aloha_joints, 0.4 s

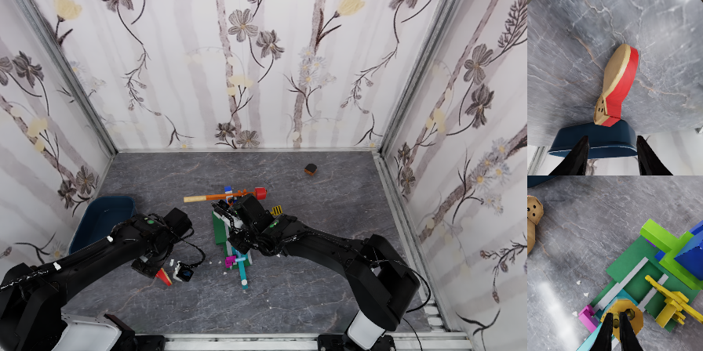R joints 48 94 62 -17 -5 -8, 285 26 131, 37 53 -76, 83 -55 2, 5. L joints -30 79 51 -66 -23 79, 210 262 100, 15 38 -91, -93 37 0, 42. Camera -128 -65 903, 64 0 -77, 0 -100 0
[-0.532, 1.387, 0.894, -1.153, -0.393, 1.383, 0.47, 0.833, 1.635, 1.083, -0.298, -0.089, -0.137, 0.05]

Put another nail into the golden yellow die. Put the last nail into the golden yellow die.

[-0.532, 1.387, 0.894, -1.153, -0.393, 1.383, 0.47, 0.832, 1.647, 1.065, -0.283, -0.090, -0.137, 0.00]
